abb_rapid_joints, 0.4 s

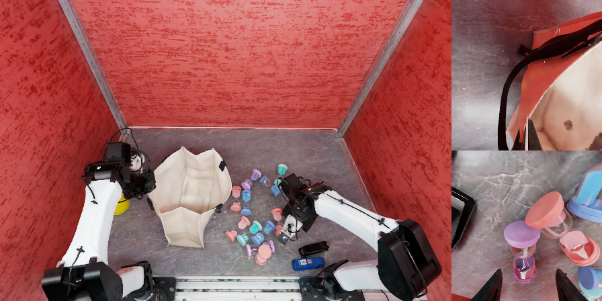R joints 29 80 48 -53 8 -112, 218 -218 72, 14 -10 -99, 63 77 1, 56. L joints 9 71 67 -63 17 -11, 277 294 206, 40 -24 -88, 20 -92 34, 2. Camera -120 58 888, 63 -2 -77, 0 -100 2
T_ROB_R: MoveAbsJ [28.6,79.8,47.5,-53.4,7.6,-112.2], vmax, fine, tool0;
T_ROB_R: g_MoveTo 56.4;
T_ROB_L: MoveAbsJ [8.7,70.8,67.0,-63.1,17.4,-11.4], vmax, fine, tool0;
T_ROB_L: g_MoveTo 2.3;

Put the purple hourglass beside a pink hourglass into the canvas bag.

T_ROB_R: MoveAbsJ [28.7,79.9,47.5,-54.5,7.8,-112.1], vmax, fine, tool0;
T_ROB_R: g_MoveTo 56.2;
T_ROB_L: g_MoveTo 0.0;
